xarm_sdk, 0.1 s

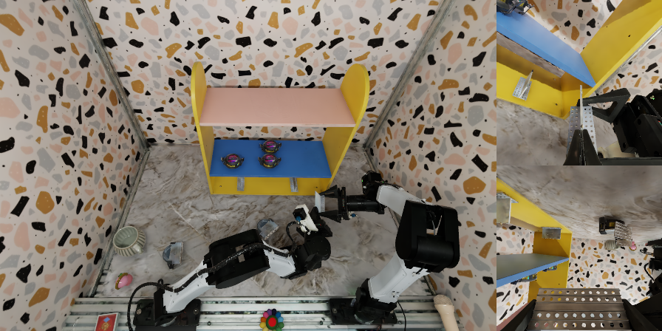R 321 -216 131, 21 88 -42, -98 18 -10, 75. L 287 -183 148, 97 -25 -1, -19 -74 64, 2. Camera -116 65 880, 64 -1 -77, -1 -100 1
right.set_servo_cartesian([321.2, -216.5, 131.5, -167.3, 64.3, -89.1])
right.set_gripper_position(670)
left.set_servo_cartesian([287.4, -183.4, 148.4, 90.9, -49.9, 74.8])
left.set_gripper_position(17)

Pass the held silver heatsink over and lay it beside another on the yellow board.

right.set_servo_cartesian([321.2, -216.5, 131.6, -166.7, 64.6, -88.5])
right.set_gripper_position(784)
left.set_servo_cartesian([287.6, -183.6, 150.0, 90.7, -49.7, 74.7])
left.set_gripper_position(0)
